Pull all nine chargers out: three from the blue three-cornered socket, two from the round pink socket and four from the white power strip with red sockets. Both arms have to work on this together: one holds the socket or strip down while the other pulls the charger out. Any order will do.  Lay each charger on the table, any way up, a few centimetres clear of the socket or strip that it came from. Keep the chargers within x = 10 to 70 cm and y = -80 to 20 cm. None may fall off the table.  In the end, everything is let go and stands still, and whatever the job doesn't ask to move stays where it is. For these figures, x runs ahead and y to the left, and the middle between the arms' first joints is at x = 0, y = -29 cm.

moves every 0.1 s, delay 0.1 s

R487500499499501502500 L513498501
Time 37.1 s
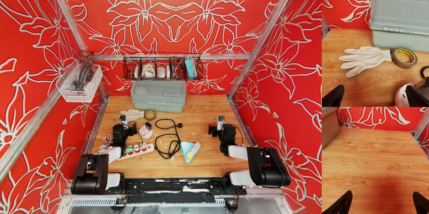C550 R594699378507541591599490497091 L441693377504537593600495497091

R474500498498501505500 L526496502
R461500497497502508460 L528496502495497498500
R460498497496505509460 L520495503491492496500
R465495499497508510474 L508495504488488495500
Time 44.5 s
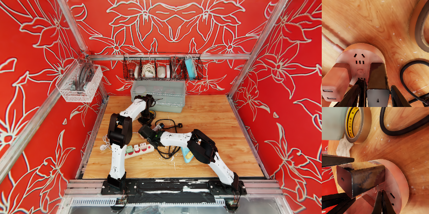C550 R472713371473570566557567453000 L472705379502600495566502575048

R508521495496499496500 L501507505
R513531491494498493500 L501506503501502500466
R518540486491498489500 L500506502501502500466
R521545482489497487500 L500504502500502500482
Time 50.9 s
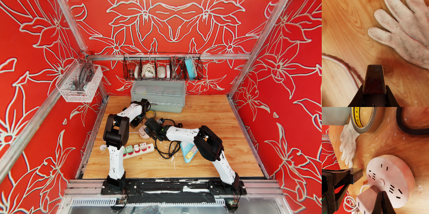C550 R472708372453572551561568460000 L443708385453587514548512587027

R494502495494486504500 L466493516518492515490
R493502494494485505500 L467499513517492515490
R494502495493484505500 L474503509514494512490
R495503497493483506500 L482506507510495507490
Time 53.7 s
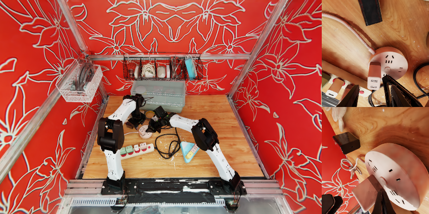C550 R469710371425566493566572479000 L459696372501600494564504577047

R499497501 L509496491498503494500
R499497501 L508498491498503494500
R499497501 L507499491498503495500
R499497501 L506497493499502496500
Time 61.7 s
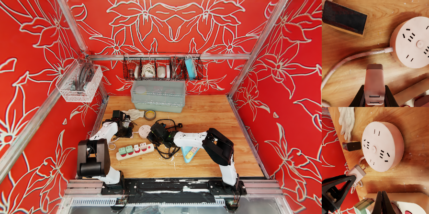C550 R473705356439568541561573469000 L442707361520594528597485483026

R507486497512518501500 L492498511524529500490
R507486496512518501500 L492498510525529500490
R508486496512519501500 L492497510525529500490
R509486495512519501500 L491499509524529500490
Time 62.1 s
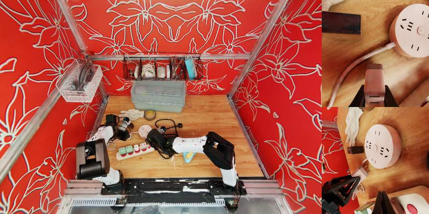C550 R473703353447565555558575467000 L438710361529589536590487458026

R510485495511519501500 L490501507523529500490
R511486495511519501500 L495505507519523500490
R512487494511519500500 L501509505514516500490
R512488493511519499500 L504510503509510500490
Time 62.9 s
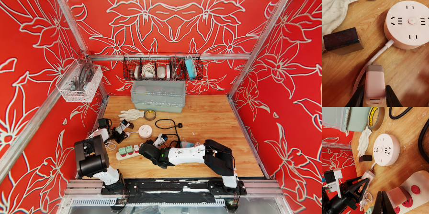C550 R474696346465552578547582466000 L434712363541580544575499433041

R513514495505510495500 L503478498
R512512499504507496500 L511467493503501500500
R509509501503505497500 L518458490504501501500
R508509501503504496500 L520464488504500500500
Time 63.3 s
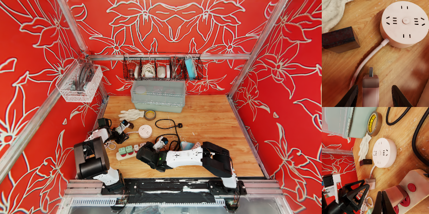C550 R475697344471550582545583466000 L435709361541580543574498433050

R507510500502503496500 L526474482499503502500
R507510499502502496500 L529483478496505505500
R506510499502502496500 L523490483496504505500
R505510499501501496500 L518489485496506508500
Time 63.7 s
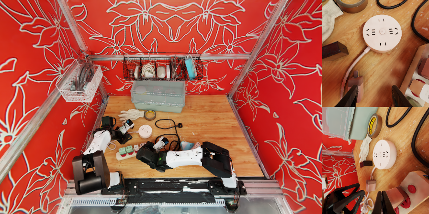C550 R476696344473549583544583466000 L445700355541582540569501427050

R505509499501501496500 L515489487495508511500
R504506500 L518487487494511513500
R503503500 L519487486494513514500
R502502499 L515489485493513515500
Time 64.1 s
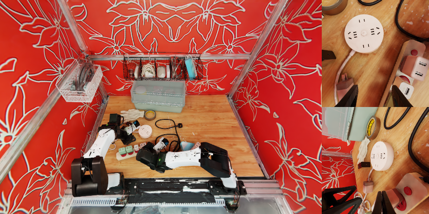C550 R477698344475548584546582466000 L452697351536588530559503419050

R501502499 L513492484492514516500
L513493484491514516500
L513493484491515517500
L513493485492514516500
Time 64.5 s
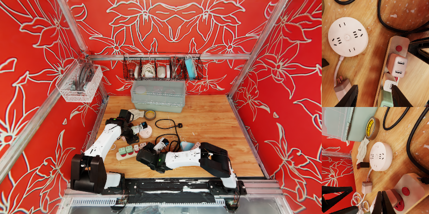C550 R477699344476548584547582466000 L458693347527595516544503410050

L511494486493512514500
L507495488494510512500
L502497491496505508500
L501500494498503505500
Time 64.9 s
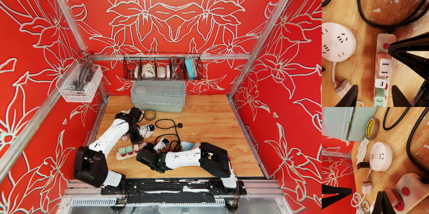C550 R477699344476548584547582466000 L463691344515599506530501405050

L502503495499502504500
L505505496499502503500
L507506497
L506506498500500502500
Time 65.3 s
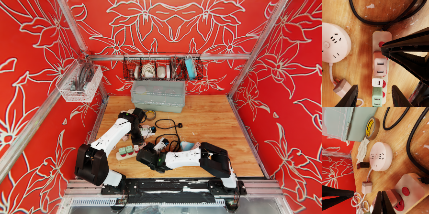C550 R477699344476548584547582466000 L464692342511599503526500403050

L506506498500500501500
L504505499
L502504500
L501503500
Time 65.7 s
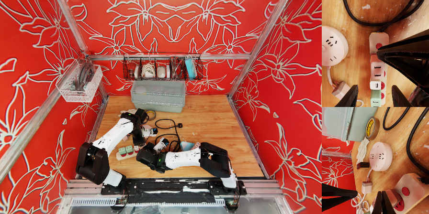C550 R477699344476548584547582466000 L466693341509600501524499403050

L501503500
L501503500
L501502500
hold
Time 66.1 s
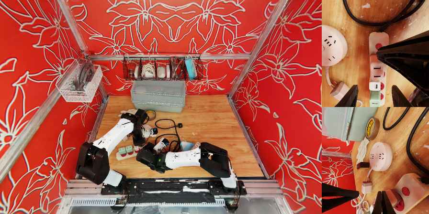C550 R477699344476548584547582466000 L466694341509600501525499403050

hold
hold
hold
hold
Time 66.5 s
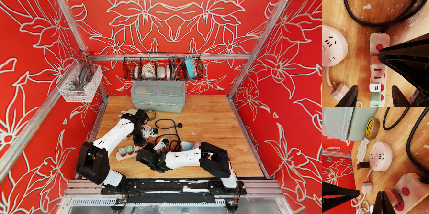C550 R477699344476548584547582466000 L466694341509600502526499403050

hold
hold
hold
hold
hold
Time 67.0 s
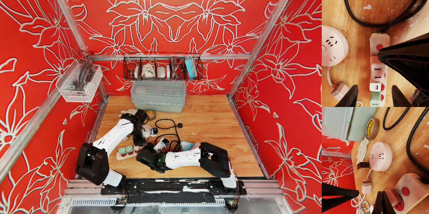C550 R477699344476548584547582466000 L466694341510599503526500403050

R501509499 L503502499
R503518499 L507504499
R502528499 L506508499
R501532499 L503512501
R498526500 L501517502
R497519500500500504500 L501520503
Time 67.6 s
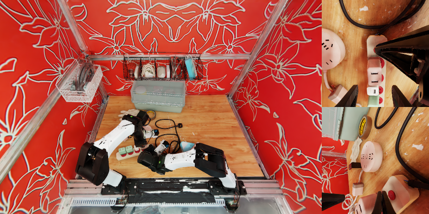C550 R478707344477550584549580466000 L467696340510600502525500403050

R500519498498499501500 L501522504
R504524495496498497500 L501523505
R505520495496498497500 L502521505
R506520495496498496500 L502519506
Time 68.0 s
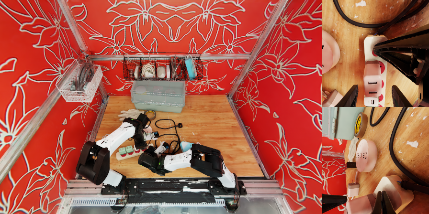C550 R478712344477549584549581466000 L467702340510600502525500403050

R506520495496498496500 L502515506
R506520494496498495500 L501513505
R506520494496498495500 L501509504
R506520495496498495500 L500507503
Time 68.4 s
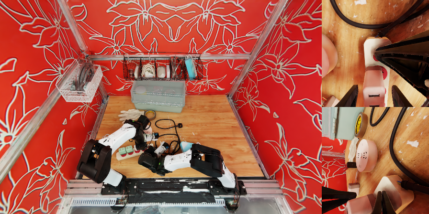C550 R478712344477549584548581466000 L467706340510599503525500403050

R510529492494497492500 L500505502499499501462
R515538490491496488500 L500505501499499501462
R518544488490495486500 L499504501499499501479
R521549486488495483500 L499503501499499501488
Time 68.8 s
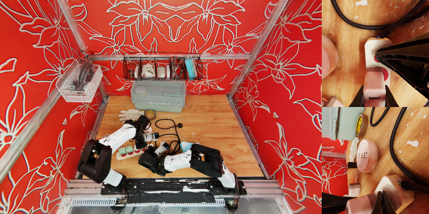C550 R478712344476548584547582467000 L468706341510599504525501403026

R521549486488495483500 L502493504501500500488
R521549486488495483500 L504482508503500498488
R521549486488494482500 L504468508503500498490
R521549486488494482500 L503455507503500498490
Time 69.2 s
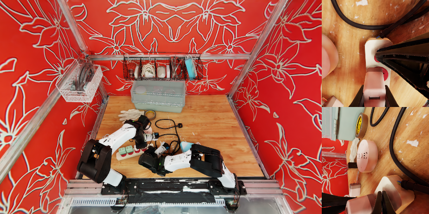C550 R478712344476548584546582466000 L468706341510599503525501403026

R517541488490495485500 L503450506502500498490
R513533491492496488500 L501457502
R510525493494497491500 L496475493498500501490
R507519495495497493500 L495486489496500502490
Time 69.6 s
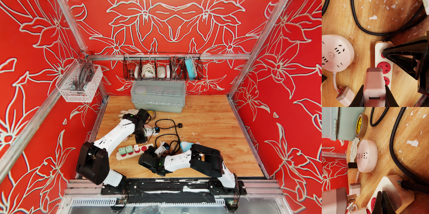C550 R478712344476548584546582466000 L469694344512599507525504403026

R505514496496498495500 L496489492497500501490
R503510497497498496500 L498489495
R502508498498499497500 L499489498499500500490
R501505498498499498500 L499490499
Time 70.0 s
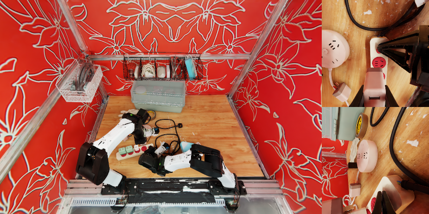C550 R478712344476548585546582466000 L468693342510599503525501403026

R501502499 L499490499
R500499499499499499500 L499492499
R499497500 L499492499500500500490
R499494500500500500500 L499491499
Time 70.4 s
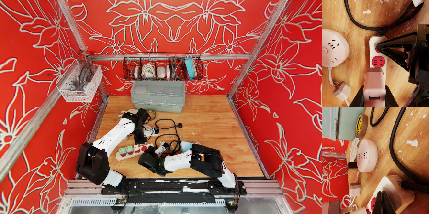C550 R478712344476548585546582466000 L468692341510600503525500403026

R498493501 L499491499
R498493501 L499492500
R498493500 L500495499
R498493500 L500496499
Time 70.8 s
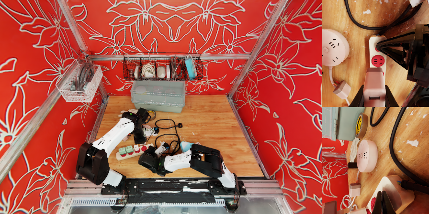C550 R478712344476548585546582466000 L468691341509600502525500403026

R498493500 L500496500
R498493500 L500496500
R498493500 L500497501
R498494500
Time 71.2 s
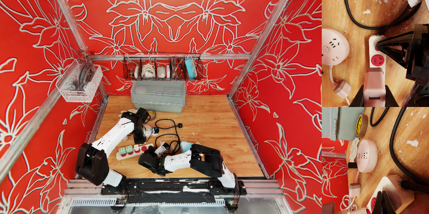C550 R478712344476548584546582466000 L468690341510600503525500403026

R498494500
R498494500
R498494501
R498494501
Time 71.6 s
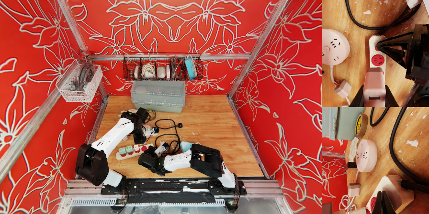C550 R478712344477549584547581466000 L468690341510599503525501403026

R498494501
R498494501
R498494501
R498494501
R499495501
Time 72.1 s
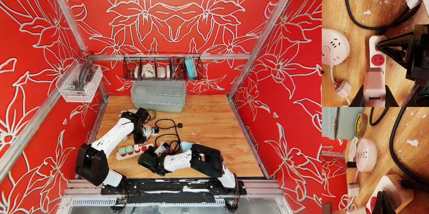C550 R478712344476549584548581466000 L468690341510599503525501403026

R499495501
R499495502
R500496502
R500496502
R500496502
R500496501
R500496501
R500496501
R500496501
R500497501
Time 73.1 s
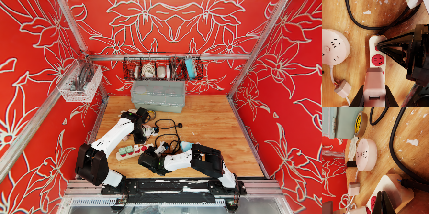C550 R478712343476550583548581466000 L468690341510599503525501403026

R500498501
hold
hold
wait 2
R500491501 L502497513500501495490
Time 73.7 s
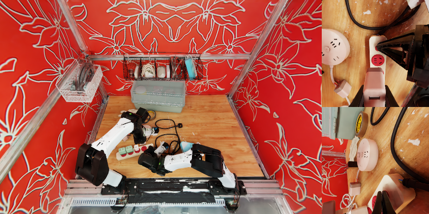C550 R478711343476549584547581466000 L468690341510599503525501403026

R500483501 L504494526501501490490
R499484500 L505497539502502486490
R497489500 L507503543503504483490
R497496499 L509507541503505483490
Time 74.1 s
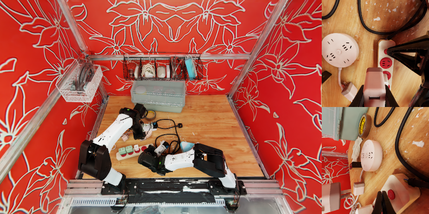C550 R478708344476548584546582466000 L467689347515599504527500404026

R495503497500499497500 L511509542504506481490
R492506496500499496500 L512508544505506479490
R489506495500499495500 L511507543506506480490
R488509495500499494500 L511507544507506479490
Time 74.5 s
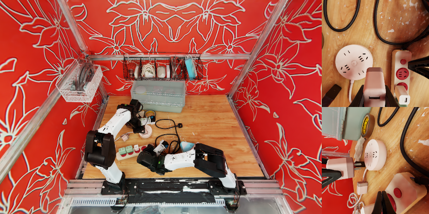C550 R476705344475548584545583467000 L468692360530595505525497403026

R490516494500499491500 L512506545507507478490
R494521494500499489500 L511505542506506479490
R497523495500499490500 L510506543506506478490
R499522496499499491500 L510506543506506478490
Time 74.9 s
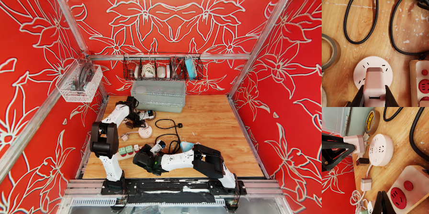C550 R472703343475546585546583468000 L468696375547588508522497402026

R500521497499499492500 L509506541506506478490
R500520498499499493500 L509510540506505478490
R500519498500499494500 L508514537506505478490
R501518498500499494500 L508514535506505479490
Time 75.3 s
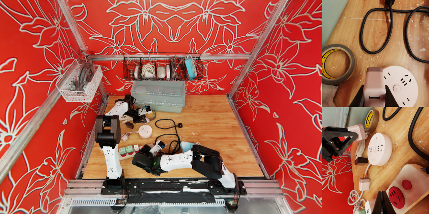C550 R471704342475547585547582468000 L469701388562578509518497402026

R501518498499499494500 L508520529506504480490
R500519498499499494500 L507524524506504481490
R500516498499499495500 L507521515505504485490
R500510498500499496500 L505516510504503489490
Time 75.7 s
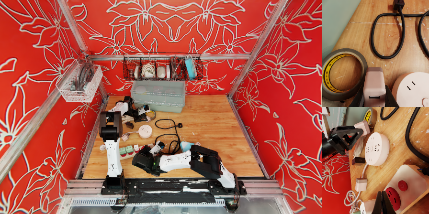C550 R471706342476548585549581468000 L469708396572569510516498401026

R500502498 L504507506504502492490
R499498499 L502507505504501495490
L502506504503501496526
L501505504503501496526
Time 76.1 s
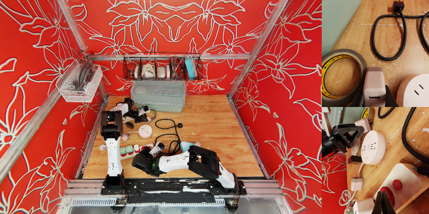C550 R471709342477549584552579469000 L470712397576564509514497401026

L500492501501500500518
L500479496498500504500
L496472483496499511500
L492467471496498516500
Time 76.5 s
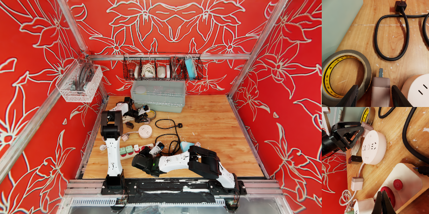C550 R471709342477549584552579469000 L470711399576565511514500401050

L493470467496498515500
L492482459494497516500
L489497454492496517500
L488507452491496517500
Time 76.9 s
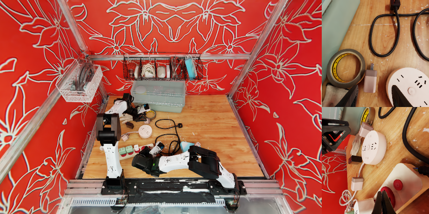C550 R471708342477549584552579469000 L468700391564576512515503401050

L488503453492496518496
L487498454494496520500
L489497459494496518500
L488497457494496519500
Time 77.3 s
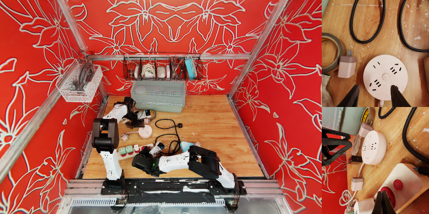C550 R471708342477548584552579469000 L465700378549587509517501402047

L487498455493495520500
L487500457493495518500
L487496455493495518500
L486495453494495519500
